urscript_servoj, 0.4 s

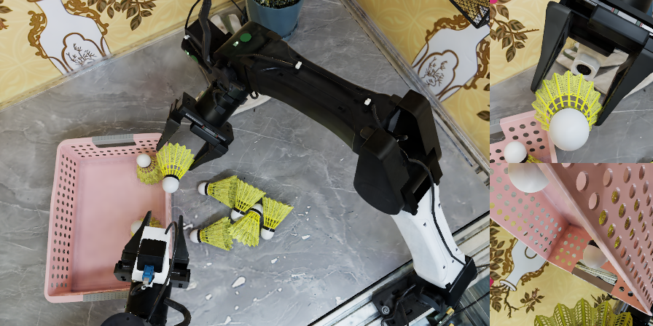R joints 19 134 121 -67 -58 63, 409 -13 148, -18 82 -54, -69 -50 -53, 62. L joints -42 77 24 45 -9 9, 305 55 179, 82 -55 -16, -57 -80 -17, 45. Camera 159 -3 745, 28 -16 -95, -49 -87 0
servoj([0.3230, 2.3444, 2.1050, -1.1753, -1.0099, 1.0944]) # right
rq_move(83) # right
servoj([-0.7415, 1.3475, 0.4104, 0.7829, -0.1515, 0.1530]) # left
rq_move(130) # left

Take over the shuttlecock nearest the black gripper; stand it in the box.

servoj([0.3230, 2.3444, 2.1034, -1.1727, -1.0035, 1.0944]) # right
rq_move(98) # right
servoj([-0.7283, 1.4965, 0.4778, 0.8711, -0.1449, 0.1528]) # left
rq_move(127) # left
